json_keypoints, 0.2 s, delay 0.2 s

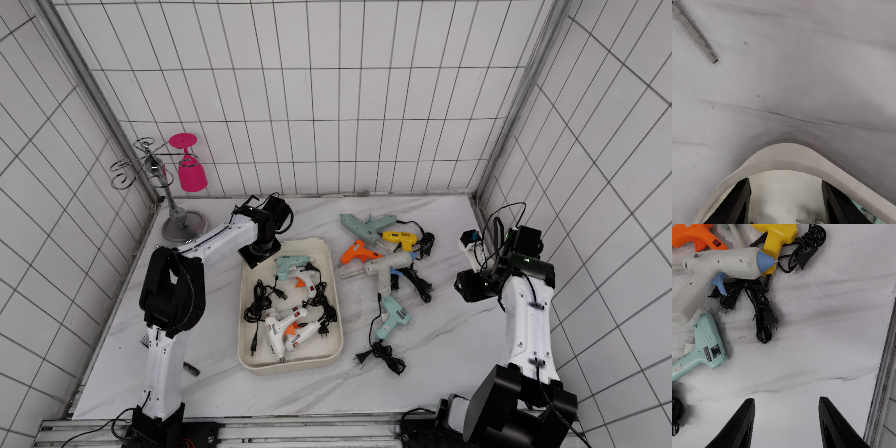R 286 -375 172, 47 13 -87, 26 -96 0, 47. L 449 163 66, 29 28 -91, 66 -75 -2, 53. Camera -134 -61 891, 65 0 -76, -1 -100 -1
{"right": {"points": [229.3, -390.8, 276.4, 277.3, -342.6, 172.0, 294.9, -407.3, 171.7]}, "left": {"points": [413.4, 130.0, 175.9, 472.7, 136.0, 65.5, 424.5, 190.7, 66.7]}}

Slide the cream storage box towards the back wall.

{"right": {"points": [229.4, -390.8, 276.5, 277.4, -342.3, 172.1, 295.2, -407.5, 171.9]}, "left": {"points": [388.2, 94.2, 251.8, 448.9, 84.7, 140.8, 398.6, 150.1, 138.3]}}
